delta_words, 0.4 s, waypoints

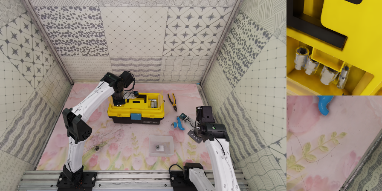R 291 677 327, 20 89 42, 67 -44 60, 54. L -148 663 519, -13 94 31, 22 33 -92, 19. Camera 873, 0 76 65, 100 0 0

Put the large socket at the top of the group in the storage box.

R right 0 close 1 L left 21 up 20 near 47 tipnear 3 cw 8 tipright 4 open 38
